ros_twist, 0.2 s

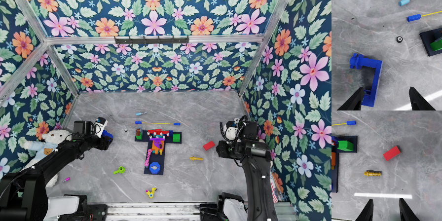R 218 -305 179, 45 18 -88, -1 -98 -21, 37. L 330 258 88, 59 -23 -78, -34 -94 2, 66. Camera -119 -67 883, 62 1 -78, 0 -100 -1

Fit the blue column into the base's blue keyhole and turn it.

right_twist: {linear: {x: 0.000, y: 0.000, z: 0.000}, angular: {x: 0.00, y: 0.00, z: 0.00}}
right_gripper: {position: 0.038}
left_twist: {linear: {x: -0.012, y: 0.067, z: -0.031}, angular: {x: -0.04, y: -0.07, z: -0.14}}
left_gripper: {position: 0.066}
